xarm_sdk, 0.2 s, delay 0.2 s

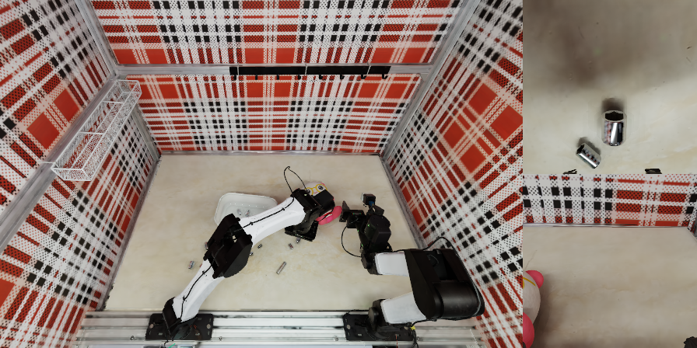R 379 -306 116, 97 -6 -22, -5 -100 4, 87. L 280 -84 70, 13 -3 -99, -33 -95 -1, 36. Camera -114 51 886, 64 0 -77, 0 -100 0
right.set_servo_cartesian([379.1, -305.5, 115.6, 169.9, -77.3, 6.7])
right.set_gripper_position(850)
left.set_servo_cartesian([279.9, -84.3, 70.1, -179.4, -7.4, -19.0])
left.set_gripper_position(351)

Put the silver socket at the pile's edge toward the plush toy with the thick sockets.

right.set_servo_cartesian([379.1, -305.4, 115.8, 169.9, -77.3, 6.7])
left.set_servo_cartesian([274.0, -84.7, 64.5, -179.4, -6.2, -20.1])
left.set_gripper_position(355)
